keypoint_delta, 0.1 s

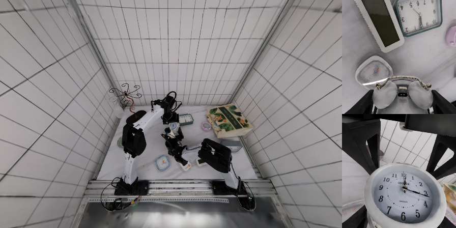R 30 671 414, 10 7 99, 89 -45 -6, 82. L 20 636 457, 35 93 14, 94 -35 -6, 76. Camera 800, 0 76 65, 100 0 0

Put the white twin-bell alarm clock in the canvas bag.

R497490500534473498464518501 L501506501463514499540486494
